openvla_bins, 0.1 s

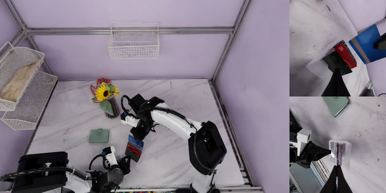R -40 199 800, -35 70 63, 50 -43 75, 0. L -80 303 830, 44 -34 83, 66 -51 -56, 0. Camera 882, 0 -63 -78

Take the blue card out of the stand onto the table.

135 124 130 134 128 124 0 128 127 126 128 129 128 0
